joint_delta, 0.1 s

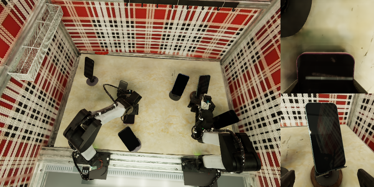R joints 5 90 14 65 17 0, 370 -320 110, 96 -21 -20, -20 -98 6, 94. L joints -36 103 58 -30 -10 -35, 308 119 15, 30 -1 -95, 0 -100 1, 71. Camera 5 40 915, 42 2 -91, 6 -100 1

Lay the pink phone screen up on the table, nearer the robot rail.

L500499499498496500522
